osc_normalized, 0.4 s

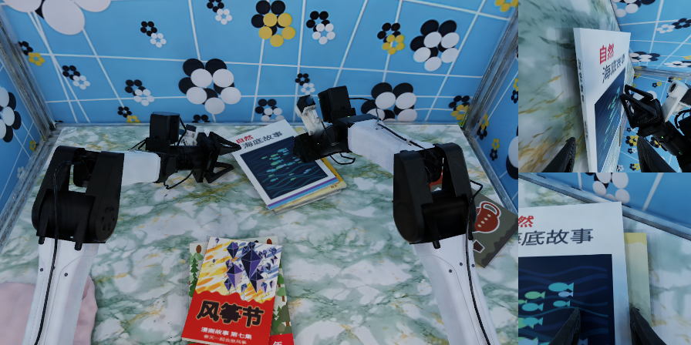R 621 -112 30, 57 33 -75, 44 -90 -5, 45. L 578 67 43, 40 -84 -38, 18 -33 93, 58. Camera -101 12 716, 68 -1 -73, -1 -100 0

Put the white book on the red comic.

[0.000, 0.000, 0.003, 0.000, 0.000, 0.000, 0.03, 0.038, -0.080, -0.022, 0.003, 0.003, -0.002, -0.27]
